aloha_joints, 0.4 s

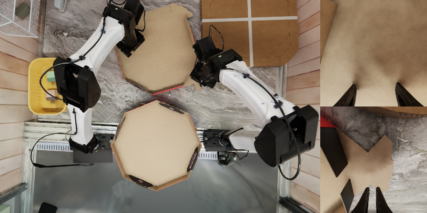R joints 23 98 63 -54 0 55, 269 -186 44, 0 2 -100, -53 -85 -2, 13. L joints -25 137 116 -68 0 -71, 422 104 15, 1 0 -100, 71 -70 0, 58. Camera 139 -13 739, 2 0 -100, -3 -100 0
[-0.434, 2.400, 2.026, -1.192, 0.001, -1.231, 0.63, 0.406, 1.705, 1.095, -0.940, 0.000, 0.966, 0.14]

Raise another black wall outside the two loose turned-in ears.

[-0.438, 2.418, 2.003, -1.165, 0.002, -1.233, 0.64, 0.346, 1.702, 1.030, -0.857, -0.017, 0.872, 0.82]
